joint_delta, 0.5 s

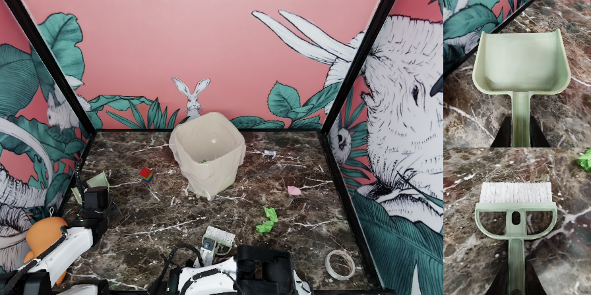R joints 88 115 71 -63 40 114, 118 -19 37, 63 -24 -74, -35 -94 2, 18. L joints 2 68 27 -6 -25 -26, 301 378 83, 61 43 -67, 60 -80 3, 18. Camera -104 -57 912, 63 -1 -78, -1 -100 0

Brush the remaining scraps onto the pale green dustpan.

R435353453470455437486 L370306482272501490487
